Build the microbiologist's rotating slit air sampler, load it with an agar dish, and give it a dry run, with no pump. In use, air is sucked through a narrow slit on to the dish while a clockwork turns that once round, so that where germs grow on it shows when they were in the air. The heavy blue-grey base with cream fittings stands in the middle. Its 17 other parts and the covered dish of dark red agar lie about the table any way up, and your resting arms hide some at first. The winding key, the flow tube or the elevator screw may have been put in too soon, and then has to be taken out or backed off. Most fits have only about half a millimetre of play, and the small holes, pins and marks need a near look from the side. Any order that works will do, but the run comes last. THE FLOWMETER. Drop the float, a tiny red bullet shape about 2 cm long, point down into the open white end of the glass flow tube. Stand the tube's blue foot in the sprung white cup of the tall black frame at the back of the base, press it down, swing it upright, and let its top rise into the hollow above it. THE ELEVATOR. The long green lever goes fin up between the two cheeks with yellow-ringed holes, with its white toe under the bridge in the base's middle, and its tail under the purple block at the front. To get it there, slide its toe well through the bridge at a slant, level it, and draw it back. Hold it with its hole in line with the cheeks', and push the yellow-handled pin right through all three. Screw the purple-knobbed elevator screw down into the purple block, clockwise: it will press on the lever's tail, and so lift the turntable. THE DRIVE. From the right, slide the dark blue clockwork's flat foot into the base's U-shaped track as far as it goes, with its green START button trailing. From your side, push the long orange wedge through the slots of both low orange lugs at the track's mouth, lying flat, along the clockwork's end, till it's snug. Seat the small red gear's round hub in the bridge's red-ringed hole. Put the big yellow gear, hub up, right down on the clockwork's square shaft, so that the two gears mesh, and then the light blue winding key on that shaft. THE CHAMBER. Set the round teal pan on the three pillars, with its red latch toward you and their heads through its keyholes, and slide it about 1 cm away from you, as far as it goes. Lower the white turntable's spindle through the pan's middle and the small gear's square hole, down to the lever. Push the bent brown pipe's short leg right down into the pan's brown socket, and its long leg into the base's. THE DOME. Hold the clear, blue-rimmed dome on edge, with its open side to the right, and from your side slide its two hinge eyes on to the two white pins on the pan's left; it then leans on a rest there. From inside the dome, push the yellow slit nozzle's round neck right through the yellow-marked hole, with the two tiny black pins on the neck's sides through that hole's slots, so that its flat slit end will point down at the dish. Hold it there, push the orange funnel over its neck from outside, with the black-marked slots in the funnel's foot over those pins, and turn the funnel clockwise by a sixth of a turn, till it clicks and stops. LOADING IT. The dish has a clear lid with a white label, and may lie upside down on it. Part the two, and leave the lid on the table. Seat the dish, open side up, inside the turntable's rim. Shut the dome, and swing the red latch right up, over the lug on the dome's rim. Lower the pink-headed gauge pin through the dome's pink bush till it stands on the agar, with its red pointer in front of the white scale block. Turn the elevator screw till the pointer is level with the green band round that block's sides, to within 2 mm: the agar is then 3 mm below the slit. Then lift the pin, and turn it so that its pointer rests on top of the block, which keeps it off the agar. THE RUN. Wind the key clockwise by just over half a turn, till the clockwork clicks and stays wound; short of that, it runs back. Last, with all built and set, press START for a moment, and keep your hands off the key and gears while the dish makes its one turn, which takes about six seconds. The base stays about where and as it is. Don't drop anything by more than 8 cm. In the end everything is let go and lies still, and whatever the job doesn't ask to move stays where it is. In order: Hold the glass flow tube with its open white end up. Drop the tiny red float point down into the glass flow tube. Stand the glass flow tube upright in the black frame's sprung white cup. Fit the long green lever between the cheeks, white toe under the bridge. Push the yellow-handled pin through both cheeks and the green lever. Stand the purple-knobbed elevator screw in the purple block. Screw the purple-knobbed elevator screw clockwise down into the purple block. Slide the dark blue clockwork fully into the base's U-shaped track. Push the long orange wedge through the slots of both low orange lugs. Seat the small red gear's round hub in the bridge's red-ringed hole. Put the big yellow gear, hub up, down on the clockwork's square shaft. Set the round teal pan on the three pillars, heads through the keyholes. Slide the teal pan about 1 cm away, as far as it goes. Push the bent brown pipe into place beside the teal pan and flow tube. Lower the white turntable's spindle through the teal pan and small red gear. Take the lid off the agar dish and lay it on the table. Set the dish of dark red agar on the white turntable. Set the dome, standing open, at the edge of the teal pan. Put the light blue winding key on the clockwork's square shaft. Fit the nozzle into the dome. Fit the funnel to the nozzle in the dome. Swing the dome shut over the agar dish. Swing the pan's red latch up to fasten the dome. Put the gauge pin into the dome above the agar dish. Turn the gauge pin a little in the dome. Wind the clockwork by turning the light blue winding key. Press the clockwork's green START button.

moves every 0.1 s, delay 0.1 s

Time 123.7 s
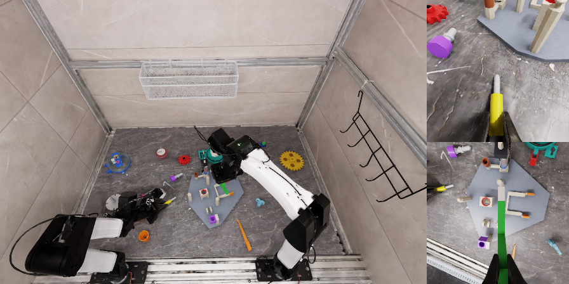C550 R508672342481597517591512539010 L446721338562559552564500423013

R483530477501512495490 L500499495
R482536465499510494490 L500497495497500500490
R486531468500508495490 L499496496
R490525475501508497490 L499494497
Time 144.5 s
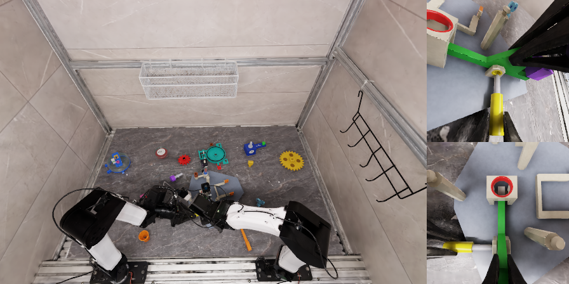C550 R496711328484586549595500530010 L480718323590544501526449418013

L503497504
L503497504
L503497504
L503497504
L502496505
L501495505
L500495505
L500494506
L501494504
L502493503
L502493502
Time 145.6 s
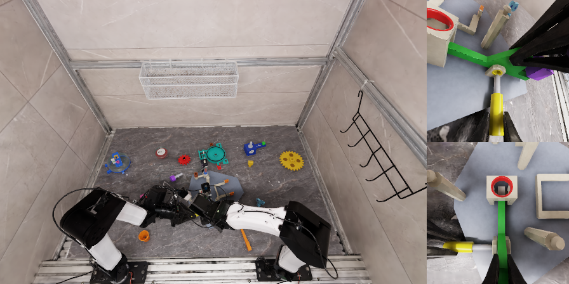C550 R496711328484586549595500530010 L480718323590545501526448418013

L501494503
L500495505
L500496508
L500497507
L501497506
L502497504
L502496503
L503496504503499499490
L503496505503499499490
L503496505503499499490
L503496505503499499490
L503496505503499499490
L503496505503499499490
L503496505503499499490
L503496505503499499490
L503496505503499499490
L503496505503499499490
L501496504503499499490
L499496504503499499490
L497496504503499499490
L495496503503499499490
L496496502503499499490
L497497501
L497497501
L497497501
L497496501
L497496501
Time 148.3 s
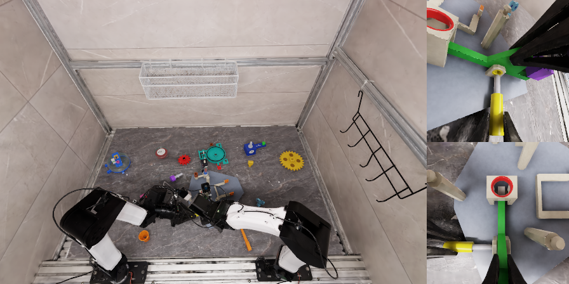C550 R496711328484586549595500530010 L480718323590544501526449418013

L497497501
L497497501
L498498500
hold
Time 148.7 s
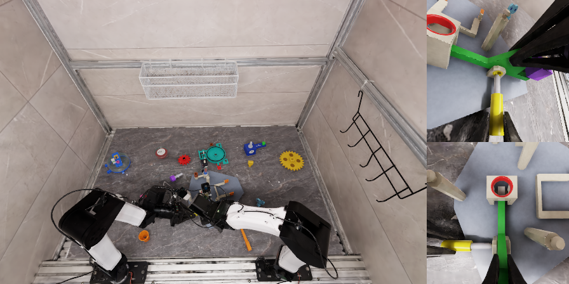C550 R496711328484586549595500530010 L479718324590544502526450417013

L499501498
L499501498
L499501499
hold
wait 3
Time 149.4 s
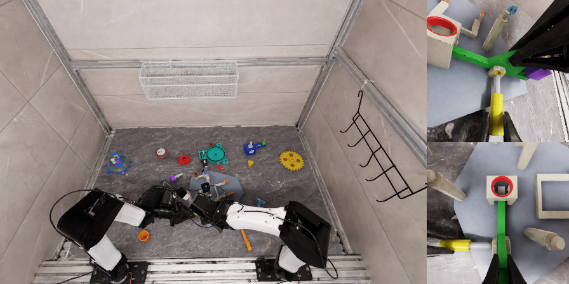C550 R496711328484586549595500530010 L479718324590544503527451417013

hold
hold
hold
hold
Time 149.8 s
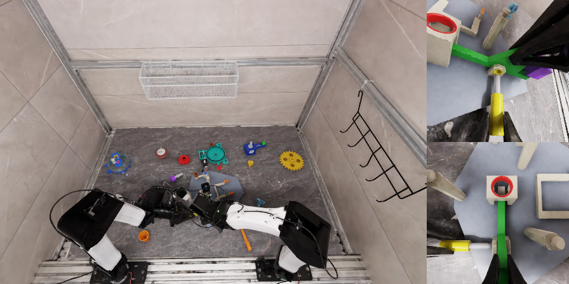C550 R496711328484586549595500530010 L478718323590544502527450418013

hold
L504499500
L506499500
L508499501
L509499503
L508499503
L506500504
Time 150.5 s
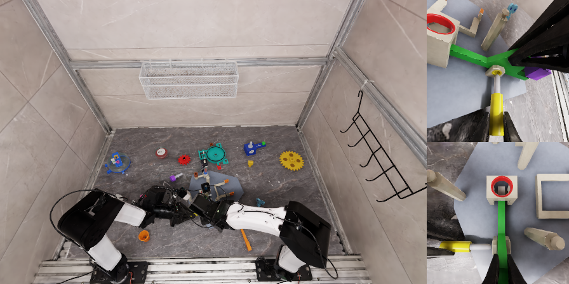C550 R496711328484586549595500530010 L479717323590544502526450418013

L504502503
L504502503
L504502503
L503502503
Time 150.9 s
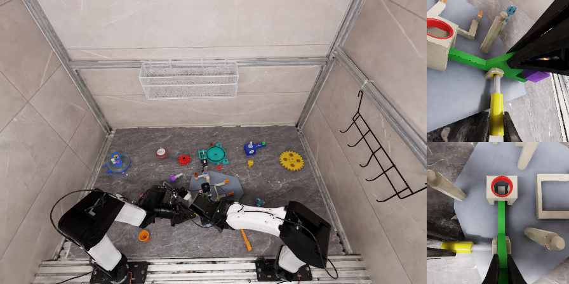C550 R496711328484586549595500530010 L480717324590543502526450417013

L502502502
L501502501
hold
hold
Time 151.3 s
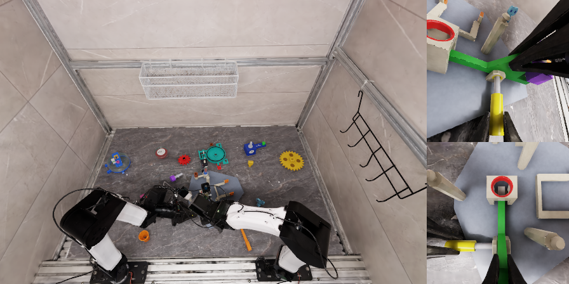C550 R496711328484586549595500530010 L481717324590543503526450417013

hold
L502501501
L504501502
L507501503
L507501504
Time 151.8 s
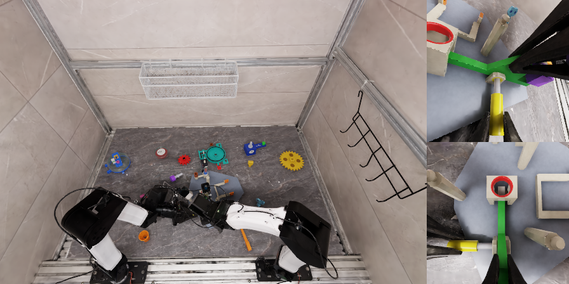C550 R496711328484586549595500530010 L482717325590543503526451417013

L505501503
L503501502
hold
hold
